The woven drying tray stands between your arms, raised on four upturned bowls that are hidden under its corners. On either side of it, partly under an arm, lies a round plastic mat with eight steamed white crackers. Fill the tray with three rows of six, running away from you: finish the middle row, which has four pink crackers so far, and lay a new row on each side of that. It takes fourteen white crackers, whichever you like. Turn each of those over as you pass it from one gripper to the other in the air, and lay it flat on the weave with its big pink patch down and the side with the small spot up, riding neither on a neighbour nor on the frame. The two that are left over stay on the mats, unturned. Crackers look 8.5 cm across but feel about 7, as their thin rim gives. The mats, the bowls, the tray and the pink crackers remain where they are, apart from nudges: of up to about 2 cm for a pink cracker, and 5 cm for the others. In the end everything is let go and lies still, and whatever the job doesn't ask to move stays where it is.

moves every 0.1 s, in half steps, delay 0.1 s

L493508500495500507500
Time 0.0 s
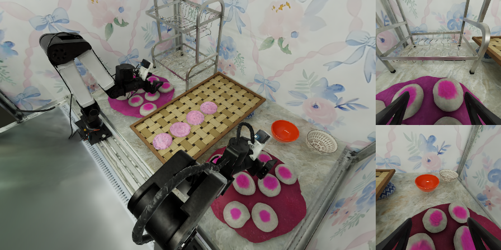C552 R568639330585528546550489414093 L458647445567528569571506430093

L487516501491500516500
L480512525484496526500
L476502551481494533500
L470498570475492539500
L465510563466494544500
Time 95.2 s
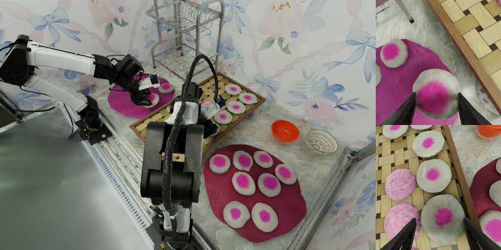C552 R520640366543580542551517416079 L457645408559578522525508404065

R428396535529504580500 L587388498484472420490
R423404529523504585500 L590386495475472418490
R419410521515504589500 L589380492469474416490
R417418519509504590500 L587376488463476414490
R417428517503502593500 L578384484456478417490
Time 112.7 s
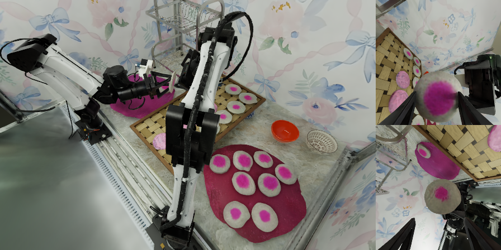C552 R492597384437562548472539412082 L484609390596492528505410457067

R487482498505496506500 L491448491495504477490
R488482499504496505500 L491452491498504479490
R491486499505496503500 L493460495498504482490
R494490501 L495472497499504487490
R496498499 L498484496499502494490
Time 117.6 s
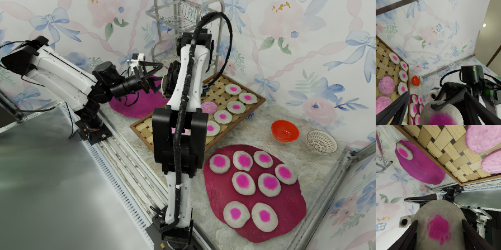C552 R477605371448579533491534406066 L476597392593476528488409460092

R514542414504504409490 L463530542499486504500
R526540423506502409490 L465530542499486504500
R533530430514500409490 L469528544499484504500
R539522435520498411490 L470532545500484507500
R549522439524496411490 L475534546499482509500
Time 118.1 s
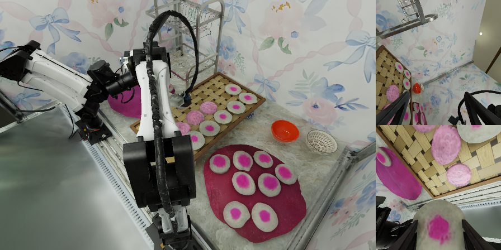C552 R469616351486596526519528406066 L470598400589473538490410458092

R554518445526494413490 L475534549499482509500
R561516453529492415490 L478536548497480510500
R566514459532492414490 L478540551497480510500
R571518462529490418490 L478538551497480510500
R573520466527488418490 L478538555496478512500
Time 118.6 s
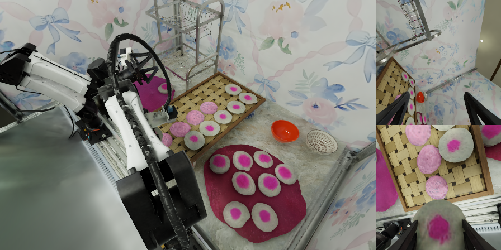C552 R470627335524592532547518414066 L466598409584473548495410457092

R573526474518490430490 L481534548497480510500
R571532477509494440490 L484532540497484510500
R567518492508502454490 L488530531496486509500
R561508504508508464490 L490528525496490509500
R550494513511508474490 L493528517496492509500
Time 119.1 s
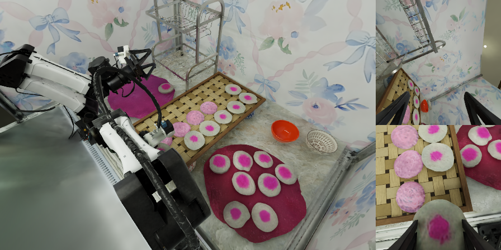C552 R477638328546583531556499417066 L464599415579474555499410457092

R541486515514506480490 L492528514497494508500
R537480514516506482490 L496526509497496508500
R535480513514504483490 L496526509497496508500
R535478510513504482490 L497526508497496508500
R535478510513504482490 L497526508497496508500
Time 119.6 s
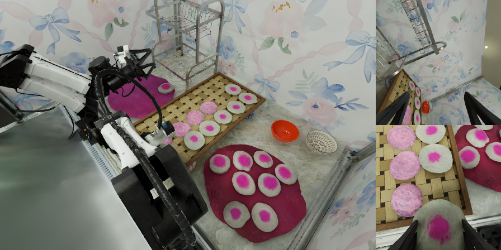C552 R478639328548582530556498417066 L463599416579474556500410457092

R530478509513504485490 L495524507497496508500
R524482507512502487490 L497522505498496506500
R518484506510502490490 L497514505
R512486504507502493490 L498506503
R508490503
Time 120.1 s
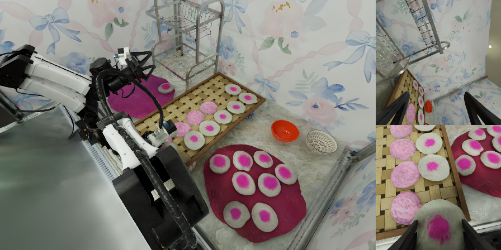C552 R482637330554577534554499416066 L463602417579477557504409458092

R503496500
hold
hold
hold
hold
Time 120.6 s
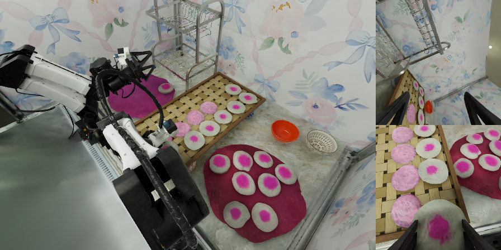C552 R483637330555576534554499416066 L463602417578477558504409459092

R513506509504502505490
R528514520509504509490
R536526526515500510490
R530536531519492511490
R516550533508488506490
R508558537500488500490
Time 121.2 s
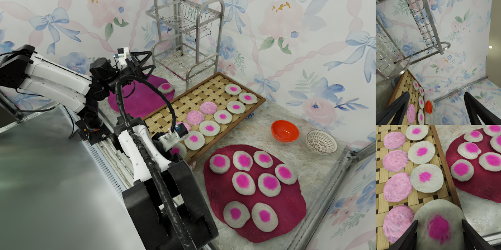C552 R491642330554576537550506414066 L463602417578477558504409459092

R497554535492490497490
R491552526489490495490
R490538517490492497490
R491528513491494499490
R493520510496496499490
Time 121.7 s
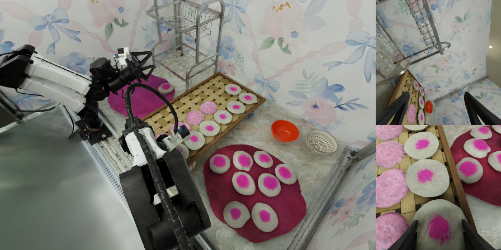C552 R492648334555576535552501415066 L463602417578477558504409458092

R494516508496496499490
R494512508
R495512507
R494512508
R495510507
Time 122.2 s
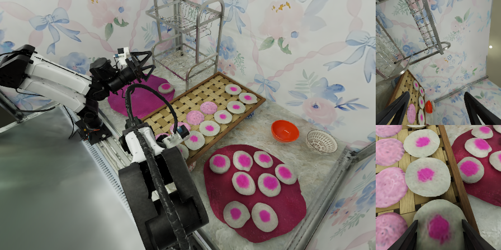C552 R491650334555576534553499415066 L463602417578477558504409458092

R497506505
R496504502
R497502500
hold
hold
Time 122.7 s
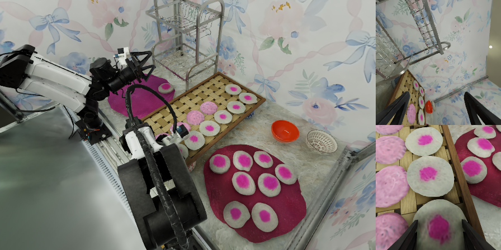C552 R491650335555576534554499416066 L463602417578477558504409458092

hold
R498502499499500502514
R500502497499500502513
R500502497499500502509
hold
hold
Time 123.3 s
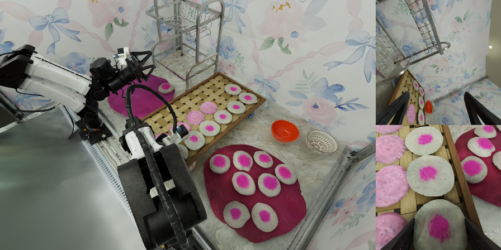C552 R491650335555576534554499416078 L463602417578477558504409458092

hold
R509476487498496503500
R516450474497492508500
R548426463491488516500
R576414456486486520500
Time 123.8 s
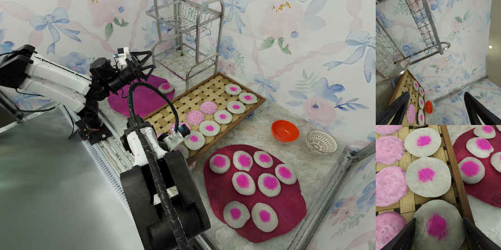C552 R494645333551579535555501417078 L463602417578477558504409458092

R604428447479484519500
R611444441474480519500
R612466430474476519500
R608476428476470520500
R597486422484466518500
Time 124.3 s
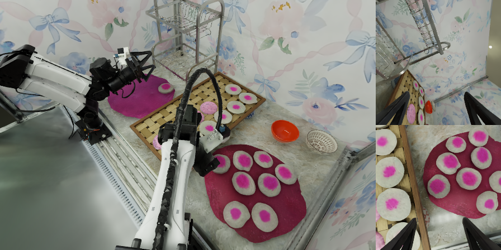C552 R522635317542588521549497413078 L463602417578477558504409458092

R591490425494460515500
R578504415501464508500
R572518406506468502500
R545548409505484506500
R528566417503500510500
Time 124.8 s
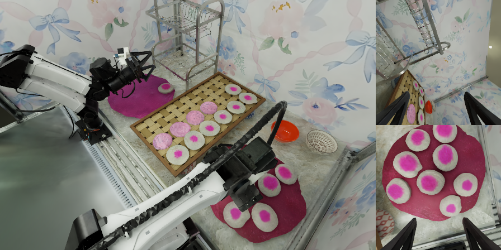C552 R542639291533593515547498412078 L463602417578477558504409458092

R505562459505498511500
R496554485505496511500
R500526507505492503500
R507508515507492497500
R510496514508494496500
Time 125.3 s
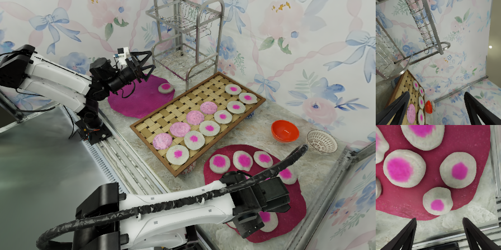C552 R540649284524596512545500411078 L463602417578477558504409458092

R510496514508496496500
R508496513508498496500
R508496513506498495500
R505498511505498496500
R503498507
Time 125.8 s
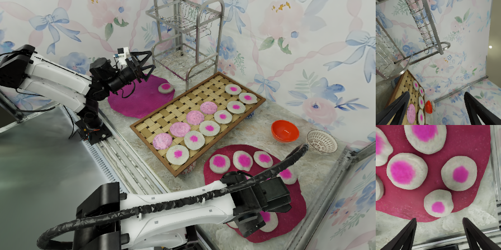C552 R541649285525596515546501411078 L463602417578477558504409458092

hold
hold
hold
hold
hold
R498522499498502499515
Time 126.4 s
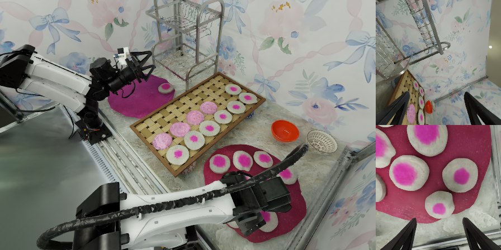C552 R541649285526595516547502412078 L463602417578477558504409458092

R497544498496502499515
R495568497491502506508
R501574498490502510500
R511562498490504510500
R514548498491504509500
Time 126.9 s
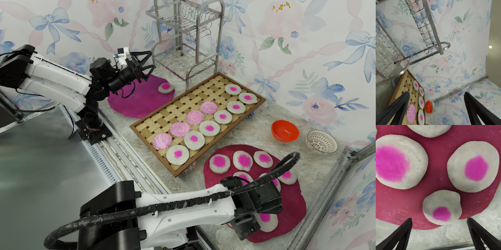C552 R538661285518597513548503412092 L463602417578477558504409458092

R516524499493504503500
R514516498494504501500
R508510496
R507508497
R507508497
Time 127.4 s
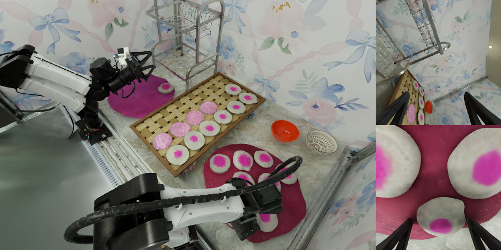C552 R540664285517598512547503412092 L463602417578477558504409458092

R505508496
R505508496
R507508497
R507508497
R507508497
R505508496
R505508496
R505508496
R505508496
R505508496
R507508497497502500462
R505508496497502500462
R498508503499500504479
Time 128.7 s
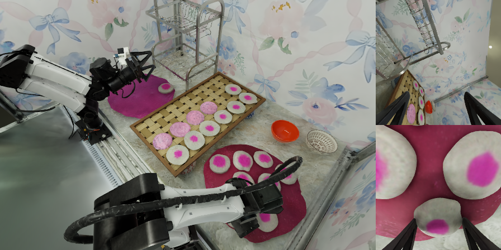C552 R541664284519598510546500411063 L463602417578477558504409458092

R496508502499500504492
R496508502499500504492
R496508502499500504492
R489486505503500500490 L529528484491516516500
R484464506503498495490 L558554467484530533500
R509418536519500477490 L585554453473544545500
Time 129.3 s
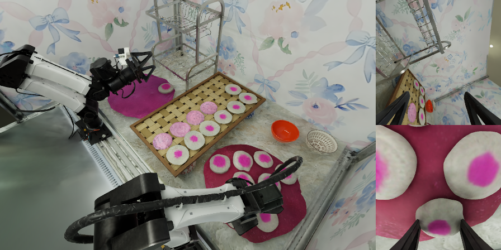C552 R541663285520597511547500412062 L465605416582483555508409460092

R537382566532504462490 L600538443466552547500
R558362598549506456490 L598518432459556547500
R565356615559508456490 L591518428454556551500
R554362627567508464490 L576524424449554554500
R548362635574508469490 L565526423447550558500
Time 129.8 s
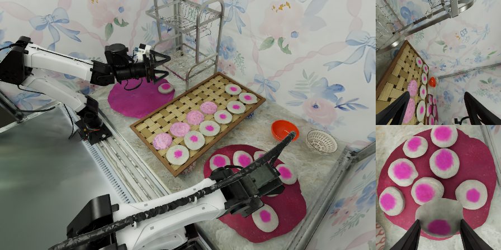C552 R547642301541584535549512414062 L484604408595513528521406473092

R538360640582504475490 L549528422444546558500
R529356641586502480490 L540524420441542559500
R512356639588496487490 L530520420440538560500
R498356636589492492490 L523514420437536561500
R480364628588486501490 L514512419437532561500
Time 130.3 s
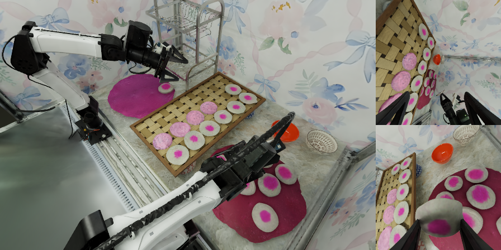C552 R548625326545558568553545428062 L496603397589545494545411494092

R466376620585482509490 L505510417436528562500
R445394608579476517490 L498508417435526564500
R433404600574472521490 L492504418436522565500
R417406588570466523490 L485502418435520567500
R409406580567462526490 L481500417435518567500
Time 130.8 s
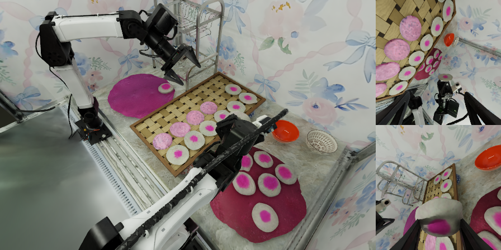C552 R536612346526528592553576462062 L503600385568563462571430512092

R397414569559458527490 L481500417438516566500
R390422561553456528490 L483498421442514564500
R397442544540460523490 L488484430455512546500
R410460529527466517490 L492468443466510530500
R434462517520478510490 L486472448478508521500
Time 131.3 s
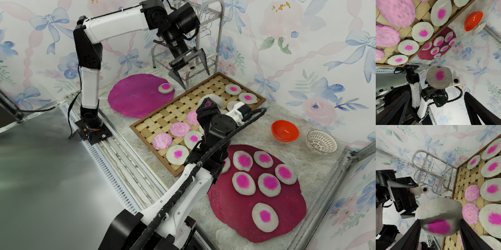C552 R515607357496508600543590494062 L508597374547564439587454520092

R450462511518484503490 L484482450484508516500
R473466507514492500490 L481500462488506516500
R489472505511498498490 L484508474490502517500
R498476503510500497490 L488508486492500514500
R500476503510500497490 L490504490492498511500
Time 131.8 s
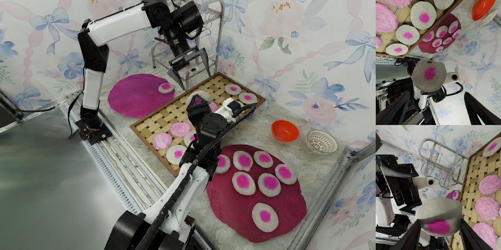C552 R509605358488505599540591500062 L507595369544562435588457518092

R500476503510500497490 L491502491493498510500
R500476503510502497490 L490502490493498510500
R500480503508502499490 L491502491493500510500
R502486501 L492504494495500507500
R503490502 L495502497
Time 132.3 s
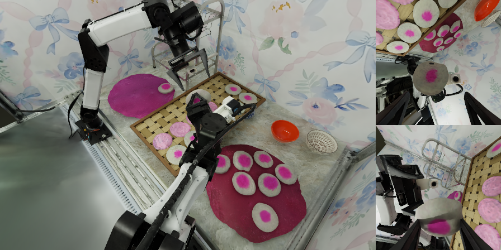C552 R508603358487501599541591504062 L506595368542562434590460520092

R503496502
hold
hold
hold
hold
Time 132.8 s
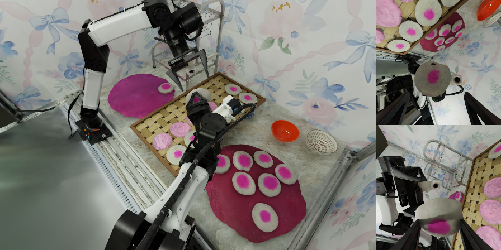C552 R509602359488501599541591505062 L506595368542562433590461520092

L503512482500502503500
L507524466501504506500
L514540453500506510500
L522548452502506511500
L528548468503504510500
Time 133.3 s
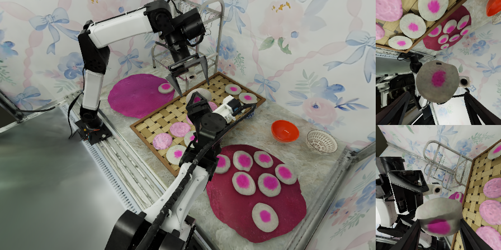C552 R509602359488501599541591504062 L506598360535562430592465516092

L527544483503502507500
L522526496
L518508503505498496500
L512500504506498495500
L511500505505498496500
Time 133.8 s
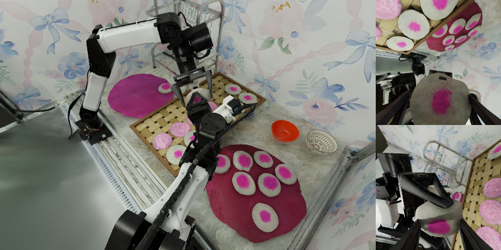C552 R509602359488501599541591504062 L508604357531563429594470514092

L510500507505498496500
L511502508505496496500
L511500508505496496500
L510500507505498496500
L507500507
L504500505
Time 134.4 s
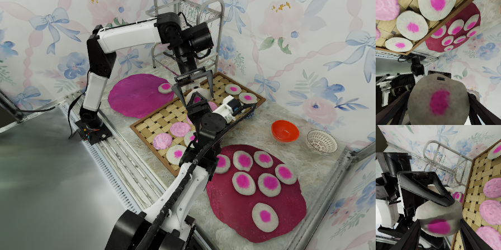C552 R509602359488501599541591504062 L509604357532564430594469514092

hold
hold
hold
L500502500500500500461
L500502500500500500461
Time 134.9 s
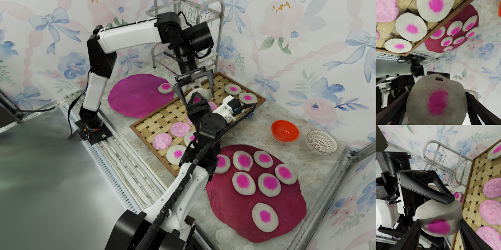C552 R509602359488501599541591504062 L509604357532565431594469514074

L500502500500500500480
L500502500500500500485
L500500500500500500486
L500500500500500500486
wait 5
R502496494501500498532 L498498506501498498490
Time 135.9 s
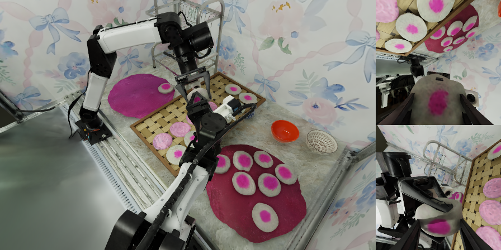C552 R509602359488501599541591504062 L509604357532565431594469514068

R503496490501502498532 L499496512
R538526468488518489520 L505490555520496480490
R573556446477536481500 L509480595537496462490
R601578437463546473500 L512488621554500452490
R612602443449548471500 L509486625563506447490
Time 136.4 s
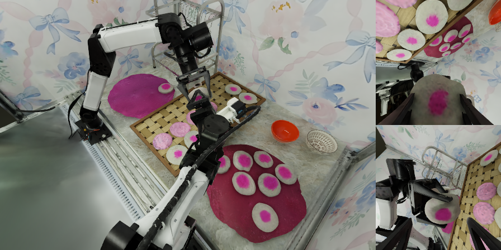C552 R517602353501504600548588496092 L511608368539570440591460513068

R608616449437544472500 L511490609570514450490
R603608448431540473500 L514498601575518453490
R594592444429532472500 L521506598576520459490
R587588437425526474500 L523510602578522463490
R574592427422518479500 L524506608580522467490
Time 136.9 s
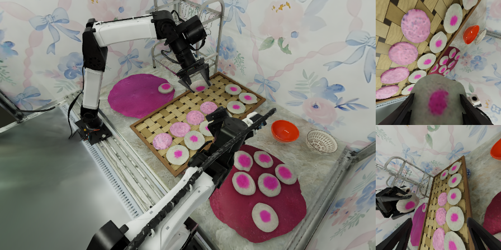C552 R536616346528536589555570454092 L513615387550579466580443484068

R563592422418514483500 L525504609584524469490
R550590416418506488500 L528504606585526474490
R542588410417502492500 L529504604586526480490
R530586403415496498500 L532508606586526486490
R521584399416494504500 L533520609586526493490
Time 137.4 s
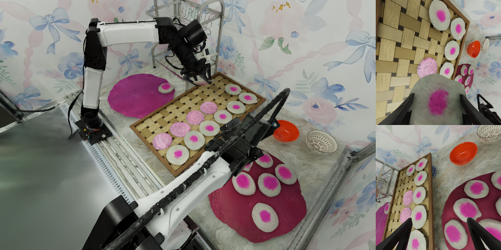C552 R548627334537568563556538426092 L518621404555583495569451447068

R508582395417488509500 L536538612585526502490
R501582392421486515500 L539552614585524509490
R494582395424484520500 L541570611580522515490
R491580400430484526500 L541574608576522520490
R492568418445490525500 L538572591557514516490
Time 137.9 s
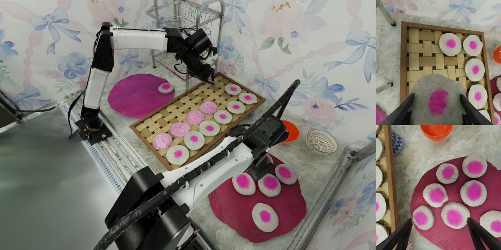C552 R552639320529591531559508420092 L524634422551583523560485421068

R496558433461498524500 L537562578538508512490
R490548449472500519500 L541512563526502499490
R487544459478502516500 L546466555519500487490
R486532468485500514500 L538444540517498483490
R485524472489500509500 L527448527513498485490
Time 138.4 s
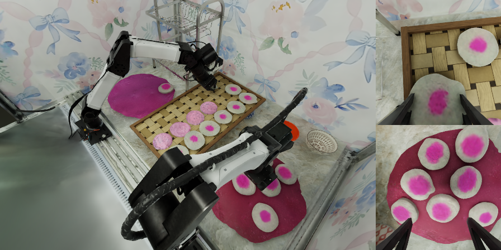C552 R553646314520597517560502420092 L529644431547582533557500418068

R487518473490500507500 L516466519510498490490
R485516477491500509500 L510478514507500493490
R485516477491500509500 L510478514507500493490
R485516477491500509500 L510478514507500493490
R485516480493500507500 L508480513506498495490
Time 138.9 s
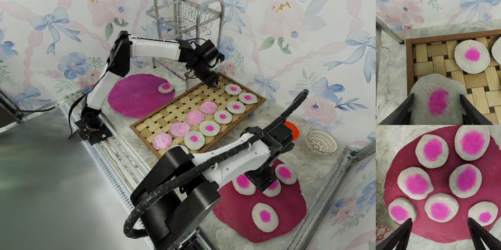C552 R553646313519597516559501420092 L530642432549580534557500418068

R487514483494500505500 L505482511505498496490
R491512489495500504500 L505484506
R495508494 L505490503
R498504499 L502494501
hold
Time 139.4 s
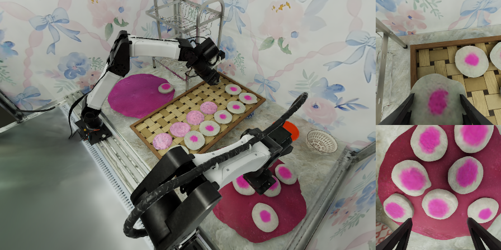C552 R551648311517598513560500420092 L531640433550578537558501418068

hold
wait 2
R502510501497500508500 L515506510500498497490
R503522500493500517500 L530508524501498496490
R503534500488500523500 L546520538502496494490
R505532503489500526500 L549536545501496496490
